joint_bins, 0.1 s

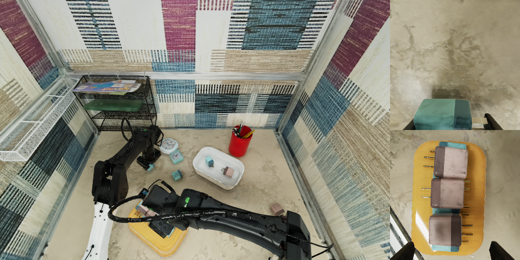R joints 69 100 91 -55 6 8, 175 81 170, 25 36 -90, 85 -52 2, 74. L joints -15 141 127 -73 -8 -71, 476 200 28, 6 12 -99, 83 -56 -2, 60. Camera -44 -18 840, 69 -2 -73, -2 -100 1

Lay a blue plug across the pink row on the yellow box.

123 121 119 128 127 122 207 128 128 132 124 128 126 54
